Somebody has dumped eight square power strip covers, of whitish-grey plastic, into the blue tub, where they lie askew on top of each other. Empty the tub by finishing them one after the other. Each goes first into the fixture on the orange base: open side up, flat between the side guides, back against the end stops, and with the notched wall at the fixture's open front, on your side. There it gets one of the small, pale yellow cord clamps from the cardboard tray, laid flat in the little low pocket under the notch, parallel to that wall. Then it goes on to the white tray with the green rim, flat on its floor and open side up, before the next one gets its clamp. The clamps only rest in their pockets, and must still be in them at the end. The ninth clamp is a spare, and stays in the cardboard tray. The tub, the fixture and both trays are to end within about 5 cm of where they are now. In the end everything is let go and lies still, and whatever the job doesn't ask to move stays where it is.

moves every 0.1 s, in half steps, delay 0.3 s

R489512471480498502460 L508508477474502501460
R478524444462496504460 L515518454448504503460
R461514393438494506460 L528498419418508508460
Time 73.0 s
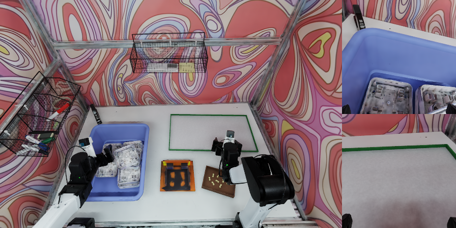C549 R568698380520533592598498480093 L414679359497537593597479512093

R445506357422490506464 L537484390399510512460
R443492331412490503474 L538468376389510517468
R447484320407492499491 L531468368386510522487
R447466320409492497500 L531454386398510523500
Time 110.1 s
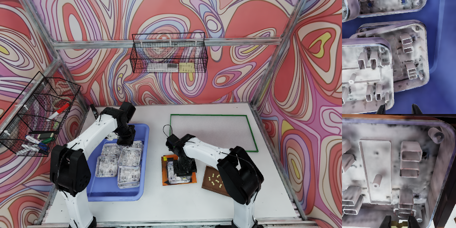C549 R510709333500599487600501508015 L446689370505599511508489599026

R509500493
R509500493
R509500493
R509500493
R508500495
R506500495
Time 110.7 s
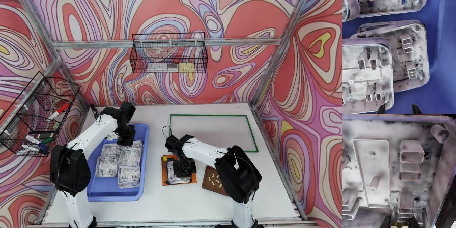C549 R511710333501599486600500508015 L446689370505599511508489599026

R504500498
hold
hold
hold
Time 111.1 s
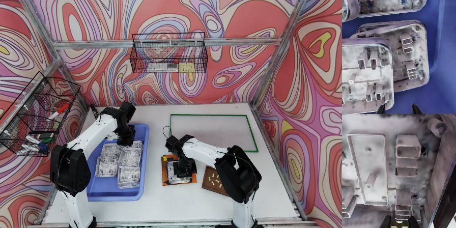C549 R511710332502599484600499508015 L446689370505599511508489599026

R504500502
R506500501
R504500502
R504500502
R504500502
R504500502
R504500502
hold
R504500502
R506500501
R506500501
R506500501
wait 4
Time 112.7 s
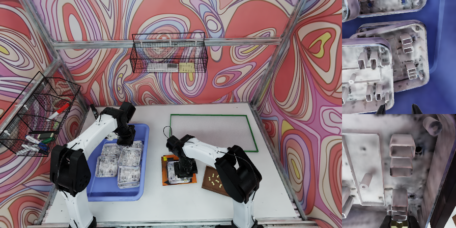C549 R512710332503599484600499508015 L446689370505599511508489599026

R500498502500500500514
R500500500500500500505
hold
hold
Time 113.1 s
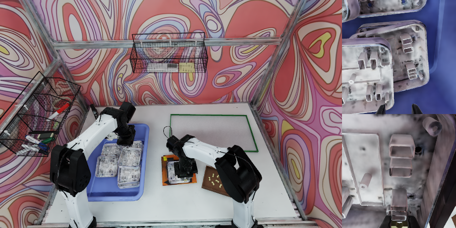C549 R512710332503599484600499509019 L446689370505599511508489599026

R498478504507500505500
R493458509513500511500
R491446511519486512500
R487444511525470511500
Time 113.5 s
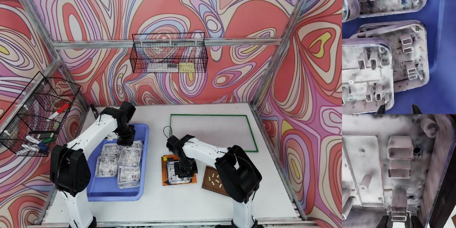C549 R512710332503599484600499509020 L446689370505599511508489599026

R486460505529438505532
R486474501532414501532
R480484500538392502517
R477484506541382508500
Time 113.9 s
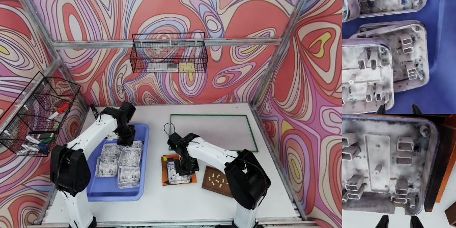C549 R512702334499600494598502519035 L446689370505599511508489599026

R473480513544378518500
R466478518545374524500
R460476518543372530500
R453476517540370536500
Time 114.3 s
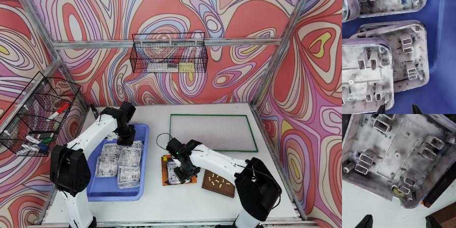C549 R513701330497600508575497566052 L446689370505599511508489599026

R449476515534380539500
R449474513528388541500
R451476509520420534500
R454478507515448527500
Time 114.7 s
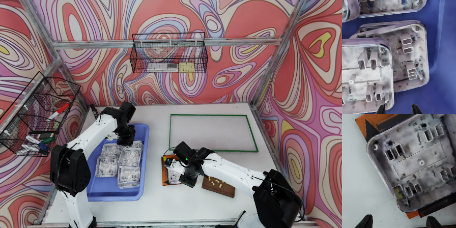C549 R513700330480597515526490596052 L446689370505599511508489599026

R460482504510470519500
R468484503506482516500
R472486503504488516500
R472486503503492514500
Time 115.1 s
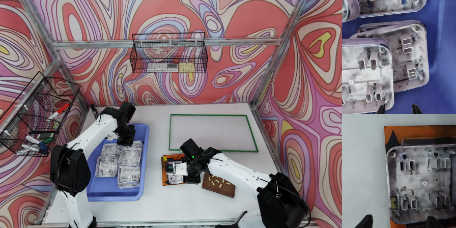C549 R511699330468594512499487599052 L446689370505599511508489599026

R478488504503496512500
R484490504503498508500
R492492503
R496494502
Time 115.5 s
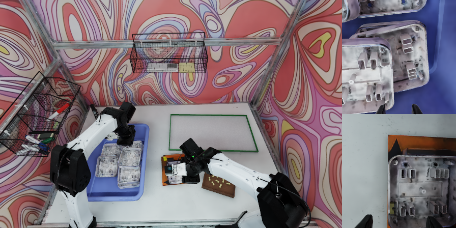C549 R508698331463592512493485599052 L446689370505599511508489599026

hold
hold
hold
R492518497494500501490 L500522498492500503500
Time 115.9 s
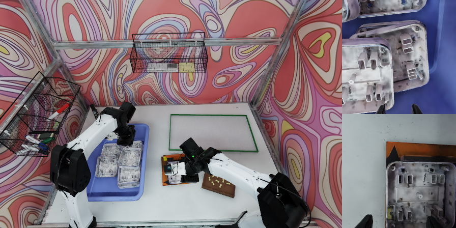C549 R507697331461591512493484598052 L446689370505599511508489599026

R485536493488498501490 L500544498487500507500
R483556490482498498494 L499564494481500508500
R484576484475498492500 L499580494477500510500
R494580481473498489500 L501570494481502508500
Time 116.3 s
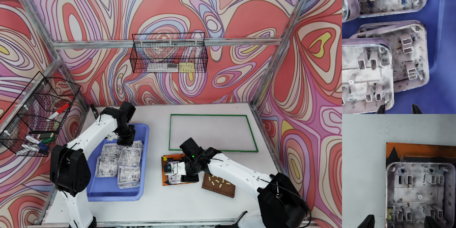C549 R506697331459591512493484598043 L446689370505599510508490599026

R500576478475500489500 L501556494484502506500
R504560479481500488500 L502534496490502503474
R506548481483502490500 L504524496492502503474
R506536483487502491460 L504518496494500503491
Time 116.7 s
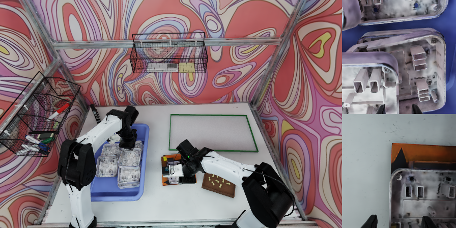C549 R505708330463593501491496600043 L445699369501600501508499600026

R505528485489502493460 L504518498
R503520488491502495480 L504518496494502503500
R503520494495502494500 L504518496494502503500
R503520494495500494500 L502518498
